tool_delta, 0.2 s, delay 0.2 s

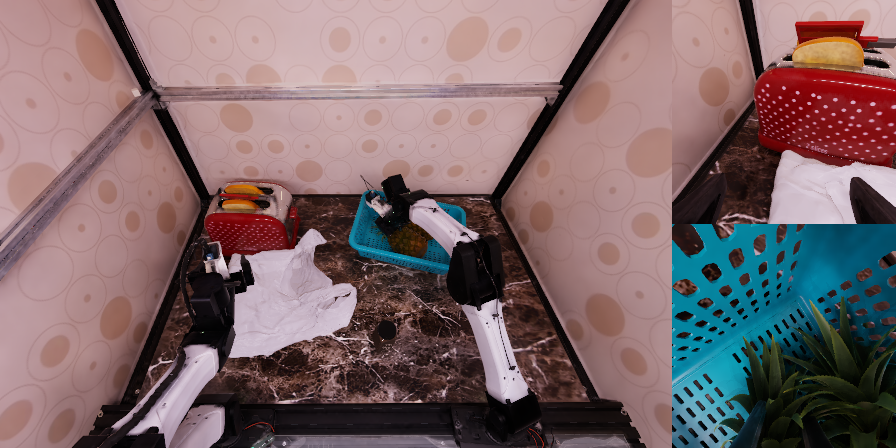R 172 747 616, -10 90 42, 76 -21 62, 18. L -290 624 390, -27 26 93, 96 6 27, 89. Camera 796, 0 77 64, 100 0 0

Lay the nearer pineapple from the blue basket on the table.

R528522414497501505482 L500500500
